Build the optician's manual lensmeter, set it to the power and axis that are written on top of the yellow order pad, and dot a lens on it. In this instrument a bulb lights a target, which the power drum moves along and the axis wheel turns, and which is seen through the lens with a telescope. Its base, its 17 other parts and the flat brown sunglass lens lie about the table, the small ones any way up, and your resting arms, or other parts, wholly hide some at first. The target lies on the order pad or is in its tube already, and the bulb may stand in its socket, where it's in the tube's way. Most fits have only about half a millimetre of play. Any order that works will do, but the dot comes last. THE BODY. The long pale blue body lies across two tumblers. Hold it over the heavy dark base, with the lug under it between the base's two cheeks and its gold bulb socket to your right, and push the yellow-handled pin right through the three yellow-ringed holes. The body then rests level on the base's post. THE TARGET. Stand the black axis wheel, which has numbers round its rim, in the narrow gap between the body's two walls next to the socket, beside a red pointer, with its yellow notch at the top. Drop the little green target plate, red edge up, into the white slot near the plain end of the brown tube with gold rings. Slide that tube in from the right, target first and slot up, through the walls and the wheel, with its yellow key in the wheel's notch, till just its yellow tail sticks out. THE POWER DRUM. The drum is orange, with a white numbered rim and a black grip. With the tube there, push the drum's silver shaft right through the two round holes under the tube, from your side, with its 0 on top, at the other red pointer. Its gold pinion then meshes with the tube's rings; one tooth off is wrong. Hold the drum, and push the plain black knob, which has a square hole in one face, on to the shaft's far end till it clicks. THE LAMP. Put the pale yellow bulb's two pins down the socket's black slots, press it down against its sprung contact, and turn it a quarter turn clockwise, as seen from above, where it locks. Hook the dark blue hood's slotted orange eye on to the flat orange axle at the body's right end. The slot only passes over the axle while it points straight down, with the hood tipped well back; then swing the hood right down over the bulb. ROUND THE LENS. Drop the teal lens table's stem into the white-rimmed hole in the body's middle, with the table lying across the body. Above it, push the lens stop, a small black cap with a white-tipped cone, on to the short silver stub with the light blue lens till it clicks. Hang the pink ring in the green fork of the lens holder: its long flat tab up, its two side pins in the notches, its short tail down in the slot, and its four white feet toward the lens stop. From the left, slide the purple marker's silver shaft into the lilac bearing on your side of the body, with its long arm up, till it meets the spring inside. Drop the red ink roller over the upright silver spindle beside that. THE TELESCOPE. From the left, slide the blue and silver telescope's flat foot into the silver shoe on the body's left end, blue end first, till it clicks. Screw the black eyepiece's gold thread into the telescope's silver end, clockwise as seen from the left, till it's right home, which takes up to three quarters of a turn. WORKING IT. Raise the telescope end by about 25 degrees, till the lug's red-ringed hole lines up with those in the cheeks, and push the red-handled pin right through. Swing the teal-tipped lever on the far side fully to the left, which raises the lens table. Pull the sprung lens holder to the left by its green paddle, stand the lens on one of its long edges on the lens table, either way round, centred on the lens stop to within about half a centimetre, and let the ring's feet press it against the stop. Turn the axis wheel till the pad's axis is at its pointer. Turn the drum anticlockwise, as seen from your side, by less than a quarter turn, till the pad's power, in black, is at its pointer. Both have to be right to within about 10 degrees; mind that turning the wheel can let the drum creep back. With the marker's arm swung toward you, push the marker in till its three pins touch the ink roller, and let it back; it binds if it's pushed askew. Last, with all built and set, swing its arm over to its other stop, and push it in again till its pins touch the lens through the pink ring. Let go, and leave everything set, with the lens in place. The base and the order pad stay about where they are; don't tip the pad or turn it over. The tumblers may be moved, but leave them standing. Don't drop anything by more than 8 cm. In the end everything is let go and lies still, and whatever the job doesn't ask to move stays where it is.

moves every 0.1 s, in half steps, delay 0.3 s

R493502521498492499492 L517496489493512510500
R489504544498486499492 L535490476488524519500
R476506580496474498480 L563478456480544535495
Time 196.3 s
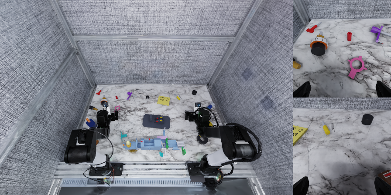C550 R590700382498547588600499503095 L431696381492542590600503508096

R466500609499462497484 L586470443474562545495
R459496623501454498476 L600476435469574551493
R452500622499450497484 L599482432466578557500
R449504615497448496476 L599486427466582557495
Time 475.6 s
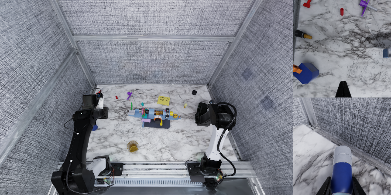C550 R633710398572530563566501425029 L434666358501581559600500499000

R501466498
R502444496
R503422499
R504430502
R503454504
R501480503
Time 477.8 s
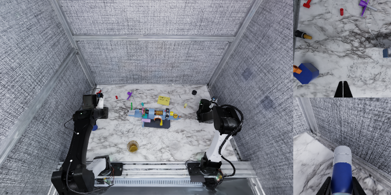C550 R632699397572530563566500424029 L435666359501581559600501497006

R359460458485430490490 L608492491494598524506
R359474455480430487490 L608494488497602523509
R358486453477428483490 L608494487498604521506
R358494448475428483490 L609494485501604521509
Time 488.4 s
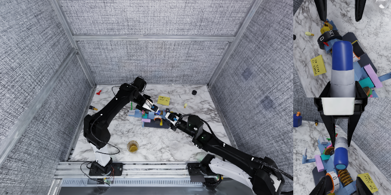C550 R530662349426521564553458574042 L510664363559581504448542426033

R634510520445562496500 L367512509470468514490
R637522515442564499500 L369534504466470514490
R637526510439564500500 L373544501467472512490
R637524506441564505500 L378560504467474512490
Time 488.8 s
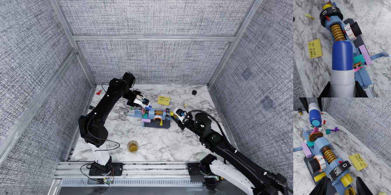C550 R546661352444533576568467565042 L493661368555583508459535416033

R635520505443564506500 L384578507466476509490
R630520502444564512500 L390596503464476508490
R626522500444562512500 L394608501463478506490
R624518499447564515500 L406606498464480504490
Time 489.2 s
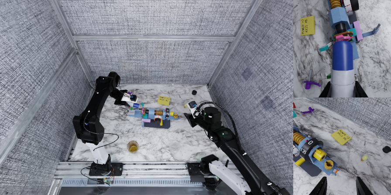C550 R569662355471552580588481544042 L473663372551586508474525407033

R623512499451564517500 L417598499470482502490
R578508493466544514500 L458580494475488500490
R536502487479524509500 L492564489479492501490
R505500487490508506500 L521546486482496500490
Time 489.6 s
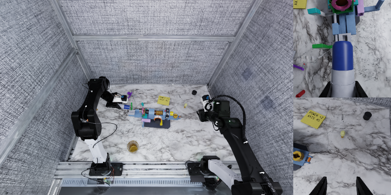C550 R591665359495573569599493514042 L456675374549587504487512402033

R499494493495504504500 L536536483484498501490
R500490500 L528532481484498501490
R499488502 L515528481484496501490
R499490502 L502524483487496500490
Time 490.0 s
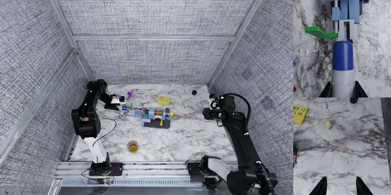C550 R598667358501580560600498500042 L454681375548587503491508401033

R499496502 L498524483487496500490
L499524481487496500490
L499524481486496502490
L499518484488498501490
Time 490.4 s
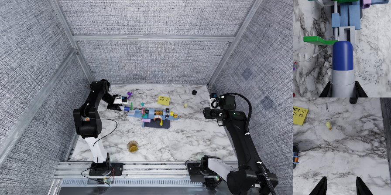C550 R598665358501580560600499499042 L457682375548587502490507401033

L498510490491498500490
L497510492493500501490
L499510493
L499508493
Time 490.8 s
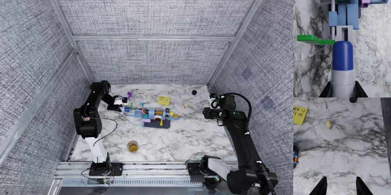C550 R598666357501580559600499499042 L457683374549587500492504400033

L498506495
hold
hold
hold
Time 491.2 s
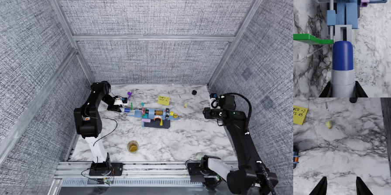C550 R598666358501580559600499499042 L457684374548587498492502400033

hold
hold
hold
L504498502
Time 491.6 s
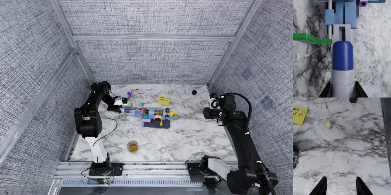C550 R598666358501580559600499499042 L457685373548588497492501400033

L506498501
L508498502
L509498500
L513498500
L515498501
L518498500
L517498502
L512498502
L512496502
L512496502
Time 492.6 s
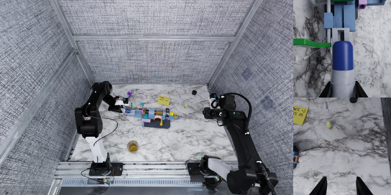C550 R598666358501580559600499499042 L458685373548588496491500400033

L512496502
L512496502
L512494499
L512494499
L512494499
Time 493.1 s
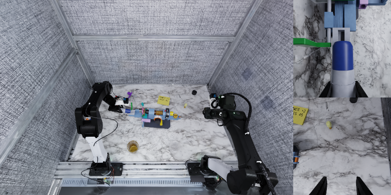C550 R598666358501580559600499499042 L458685373547588496492500400033

L512496499
L510496498
L509496500
L509496500
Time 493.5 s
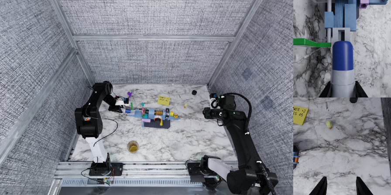C550 R598666358501580559600499499042 L458685373546589497492501400033

L509496500
L509496500
L509496500
L509496500
L509496500
L509496500
L509496500
L504498500
L499498502
L495498504
L493498505
L487498507
L484498510
L485498508
L485498508
L485498508
L485498508
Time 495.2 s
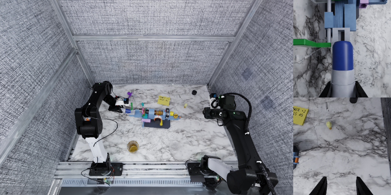C550 R598666358501580560600499499042 L458685373547588497491502400033

L485498508
L485498508
L487500507
L490498506
L491498504
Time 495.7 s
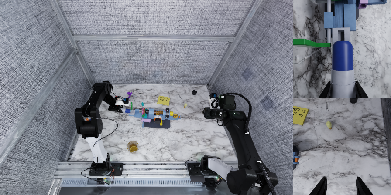C550 R598666358501580560600499499042 L458685373547588497491502400033

L492498503
L493500501
L493502501
L493502501
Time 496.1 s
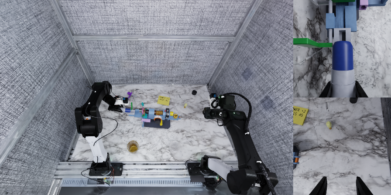C550 R598666358501580560600499499042 L458685374549587497491502400033

L493502501
L496502500
L496502500
L496502500
L496502500
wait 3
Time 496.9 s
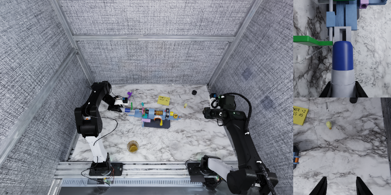C550 R598666358501580560600499499042 L457685374549587497491501400033

hold
hold
L503498499
L505498498
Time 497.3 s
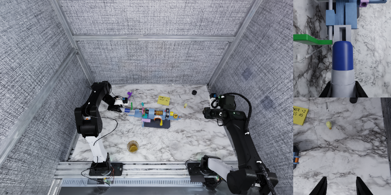C550 R598666358501580560600499499042 L457685374548588497491501400033

L508498497
L510498498
L513498498
L514498498
L519498499
L522498498
L517498498
L513498498
L513496498
